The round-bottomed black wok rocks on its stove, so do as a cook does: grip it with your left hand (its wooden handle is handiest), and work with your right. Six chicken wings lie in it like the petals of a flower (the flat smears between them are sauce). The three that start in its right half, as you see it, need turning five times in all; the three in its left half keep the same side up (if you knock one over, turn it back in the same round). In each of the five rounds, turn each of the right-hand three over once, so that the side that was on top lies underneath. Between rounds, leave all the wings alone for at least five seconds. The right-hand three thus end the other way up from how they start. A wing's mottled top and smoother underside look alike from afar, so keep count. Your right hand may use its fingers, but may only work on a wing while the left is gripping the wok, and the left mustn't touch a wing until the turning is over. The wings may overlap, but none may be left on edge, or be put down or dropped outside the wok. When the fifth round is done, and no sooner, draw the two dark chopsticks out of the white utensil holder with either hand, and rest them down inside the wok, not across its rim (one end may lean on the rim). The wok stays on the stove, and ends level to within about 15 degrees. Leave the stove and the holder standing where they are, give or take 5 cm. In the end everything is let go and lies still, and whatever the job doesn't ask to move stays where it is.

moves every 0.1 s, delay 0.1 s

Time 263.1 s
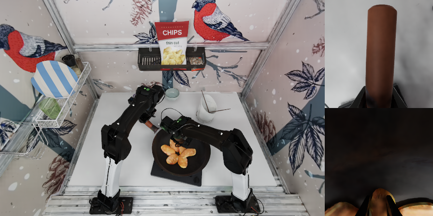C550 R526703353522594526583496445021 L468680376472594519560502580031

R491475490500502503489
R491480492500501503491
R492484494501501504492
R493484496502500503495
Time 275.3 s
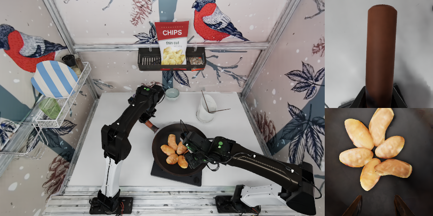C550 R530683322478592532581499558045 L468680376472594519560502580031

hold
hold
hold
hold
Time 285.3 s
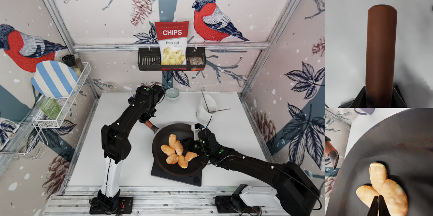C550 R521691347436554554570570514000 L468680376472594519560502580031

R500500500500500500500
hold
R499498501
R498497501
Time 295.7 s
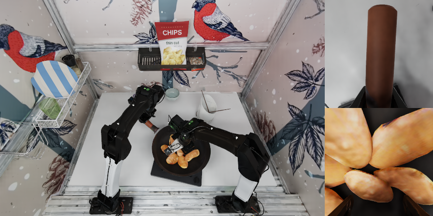C550 R524702345493598516442482580069 L468680376472594519560502580031

R504514498498499495492
R503514497498499495492
R504512498498500496492
R503507499499500497492
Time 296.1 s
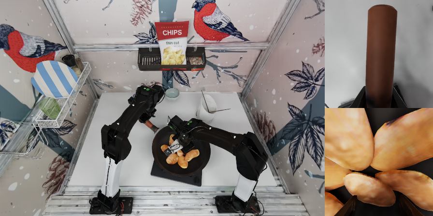C550 R524704345495599515441485580058 L468680376472594519560502580031

R501503499500500498492
R501503499500500499492
R500503499499500499492
R500503498499500499492
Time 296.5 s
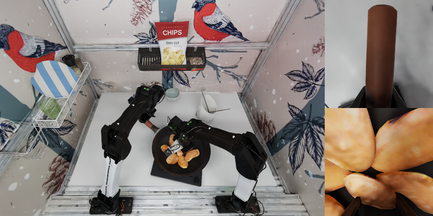C550 R524705345495599515441485580046 L468680376472594519560502580031

R500503498499500499492
R501502498499500499492
R501502497499500499492
R502503497498500499492
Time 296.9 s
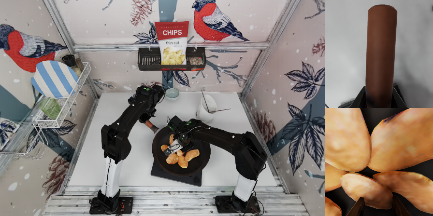C550 R524705346495598517441483579036 L468680376472594519560502580031

R502503496498500499492
R502503497498500499492
R501502498498500499492
R501502498499500500492
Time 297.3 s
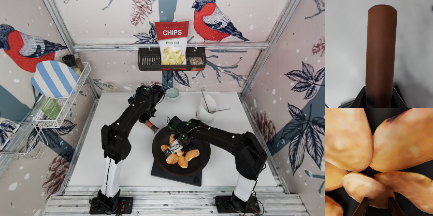C550 R524705346496599516441484579025 L468680376472594519560502580031

R500502499499500500492
R500502499499500500492
R500502499499500500492
R500502499499500500493
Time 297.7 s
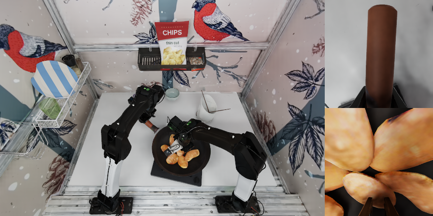C550 R524705346496599516441485579014 L468680376472594519560502580031

R500502499499500500495
R500502499499500500495
R500502499499500500495
R500502499
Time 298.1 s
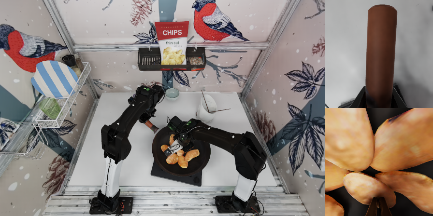C550 R524705346496599516441485579001 L468680376472594519560502580031

R500502499
R500502499
R500502499
R500502499
R500502499
R500502499
R500502499
R500502499
R500502499
hold
R500502499
R500502499
R500502499
R500502499
R500502499
R500502499
R500502499
R500502499
R500498498499500500540
R500494498499500500540
R502496499500496499540
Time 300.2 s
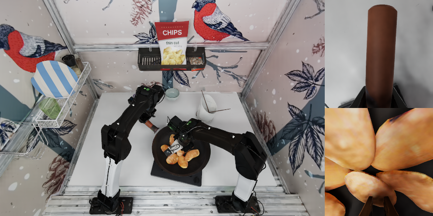C550 R525705345497599515441487579027 L468680376472594519560502580031

R502495502501491499529
R500494505502492501521
R496494508504494503507
R495492509504497504500
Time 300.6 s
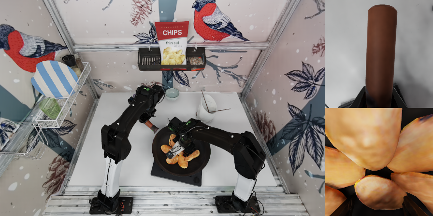C550 R527706343501599511436492576067 L468680376472594519560502580031

R495491508504498504500
R495495509505499504500
R495498510504499504500
R495502509504500504500
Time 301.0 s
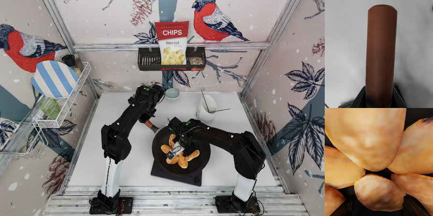C550 R527706343501599511435492575067 L468680376472594519560502580031

R496504509504500503500
R497503509503500503500
R497502508503500503500
R497502508503500503500
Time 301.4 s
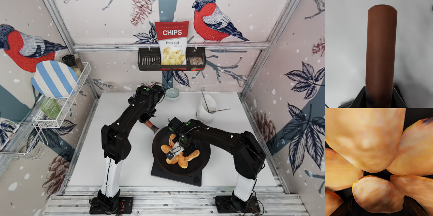C550 R526707344500599512434491575067 L468680376472594519560502580031

R497502508503500503500
R497502508503500503500
R497502507503500502500
R497502507503500503500
R497502508503500503500
R497502508503500502500
R497502508503501502500
R498502508503501502500
R498502508503501502500
R497502508503501502500
R497502508503501502494
R498502507502501502494
R498502507502501502488
R499502505502500501488
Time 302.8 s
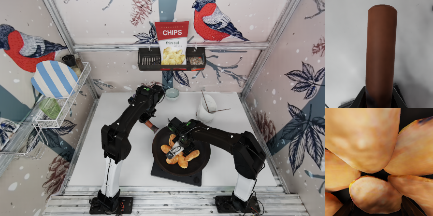C550 R526707344499599513434489574060 L468680376472594519560502580031

R500502504501500501488
R501502504501501501488
R501503505501501501488
R501504506502502500488
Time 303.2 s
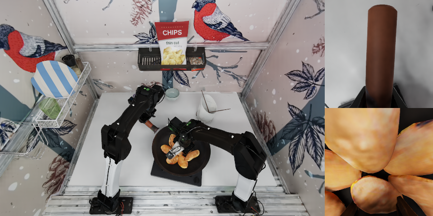C550 R526706344498599512433489574047 L468680376472594519560502580031

R501505507502502500488
R500505508502502500488
R499506509503502500488
R499507510503502500488
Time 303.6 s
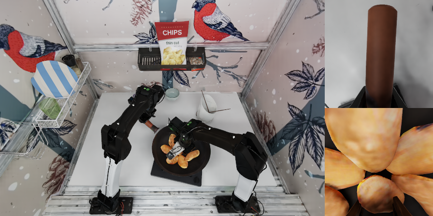C550 R526705343497599511433490574038 L468680376472594519560502580031

R499508510503502500488
R500509511503502500488
R500509512503502499488
R500510512504502499488
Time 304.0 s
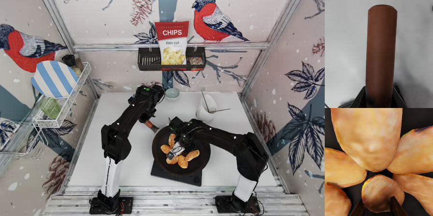C550 R525704342496599511433489573031 L468680376472594519560502580031

R500511512504502499488
R500511513504502499488
R500512513504503498488
R500512513504503498494
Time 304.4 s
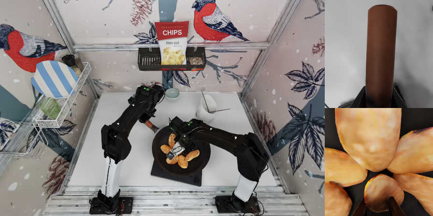C550 R525704342495599510433489573027 L468680376472594519560502580031

R500513513504503498494
R500513514504502498494
R500512514504502498504
R500512514504502498500
R500513513504503498500
R500512513504503498500
R500512513504503498500
R500511513504502498500
R501510513504502498500
R501510513504502498500
R501510513504503498500
R500510513504503498500
R500510513504503498500
R501510513504502498500
R501510513504502498500
R501510513504503498500
R500510513504503498500
R501510513504503498500
R501510513504502498500
R501510513504502498500
R501510513504502498500
R501510513504503498500
R500502511504503498500
R500494510504503498500
R500488508504502498500
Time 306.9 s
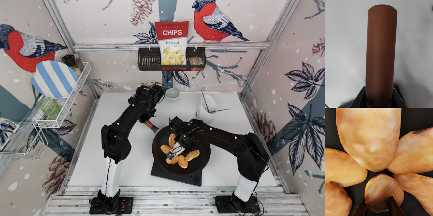C550 R525704342495599510433489573027 L468680376472594519560502580031

R500482507504503498500
R501476506504503499500
R501470505505503499504
R501473505505503500500
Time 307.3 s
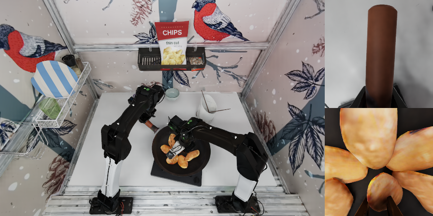C550 R525702342497599509433491574022 L468680376472594519560502580031

R500476506505503500504
R501481504505502500504
R501482504505502500500
R501483504504502500504
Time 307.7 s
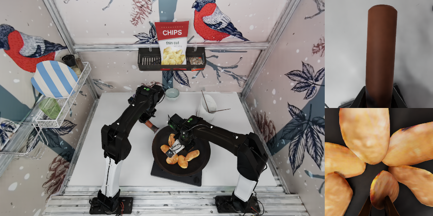C550 R525699343497599510433490574016 L468680376472594519560502580031

R501484504504502501500
R501485503504502501504
R501489501503501500504
R501490501
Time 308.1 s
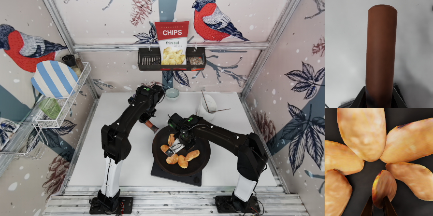C550 R525698343498599512434489575012 L468680376472594519560502580031

R500492500502500501504
R499495499
R498496499500500502504
R497498499
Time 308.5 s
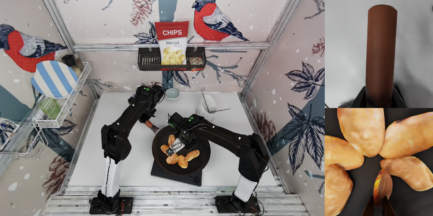C550 R526696344499599515435488575009 L468680376472594519560502580031

R497500499
R497500500
R497500500
R498500500
R498500500
R498500500
R498500500
R498500500
hold
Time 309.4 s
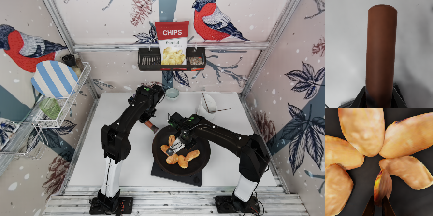C550 R526696344498599515435488575009 L468680376472594519560502580031

hold
R499499500501508504500
R499498501502516508500
R500498500502524511500
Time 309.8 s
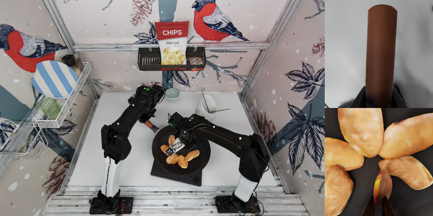C550 R526695343498599514436488576009 L468680376472594519560502580031

R501499498501529513500
R502501499500534515500
R501502501499536516500
R501502502498539518500
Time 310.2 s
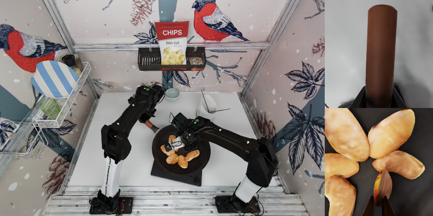C550 R525693342489598519462478590009 L468680376472594519560502580031

R499500503498540520500
R500500504497542521500
R500499505496542523500
R499499506495543524500
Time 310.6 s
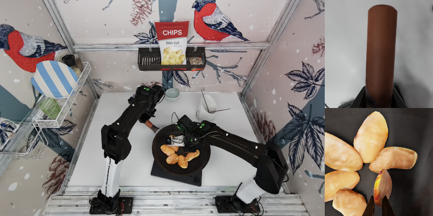C550 R525693341481595523495476597009 L468680376472594519560502580031

R499499507494543525500
R499499508493543526500
R499500509492542527500
R499501510491542528500
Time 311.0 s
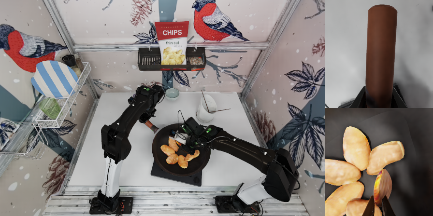C550 R524692340470591528538485591009 L468680376472594519560502580031

R498502511490541528500
R497502511489539529500
R497502511489538529500
R497501511489536529500
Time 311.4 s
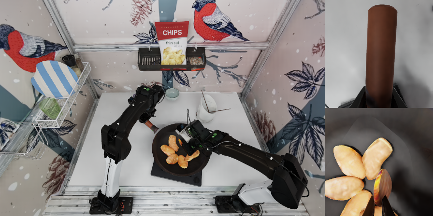C550 R525693340459585532574510567009 L468680376472594519560502580031

R496500512489534528500
R496499513489532528500
R497499513489531527500
R497498512489528526500
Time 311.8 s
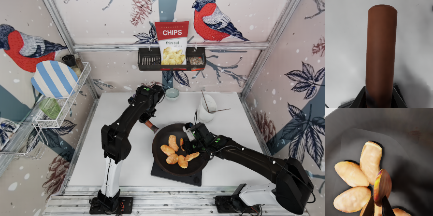C550 R524694341451579536585536537009 L468680376472594519560502580031

R497498511490526525500
R498497511494519518500
R499496510498512512500
R499495510501507507500
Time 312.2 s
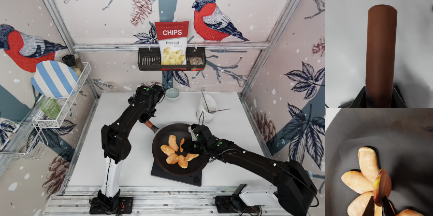C550 R524695342445574539583554514009 L468680376472594519560502580031

R500497509502505505500
R502499508502504503500
R502500508503503502500
R502500507503502501500
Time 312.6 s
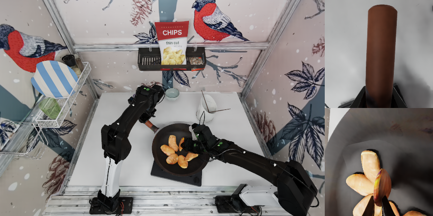C550 R523694343443572540581558510009 L468680376472594519560502580031

R501500505
R501499504
R501500502
hold
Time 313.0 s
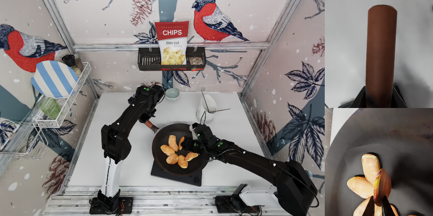C550 R523693344442570542580560510009 L468680376472594519560502580031

R501502499
R501502499
hold
hold
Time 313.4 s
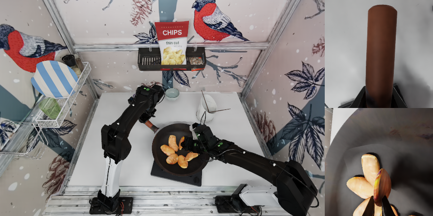C550 R523693344442570542580560510009 L468680376472594519560502580031

hold
R501506502
R502511504
R506513504
R508512503
R510511501
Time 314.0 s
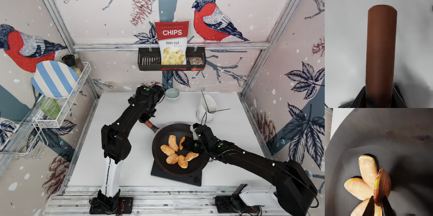C550 R524695345442569543579560510009 L468680376472594519560502580031

R513512500
R510509498498500497518
R506507496498500496518
R502501493497501493521
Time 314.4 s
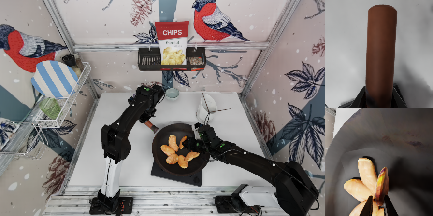C550 R526695346440567544578562511014 L468680376472594519560502580031

R499495492496502490510
R500483490500493483515
R501472491505484479510
R509473481508473472505
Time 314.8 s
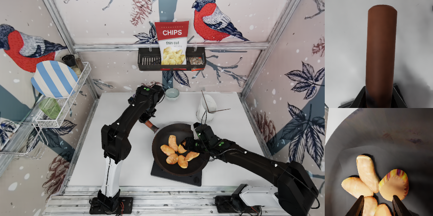C550 R526692345447573543583554513042 L468680376472594519560502580031

R516481468508466466500
R521490455507460463500
R524495451506456463500
R526500452505457465500
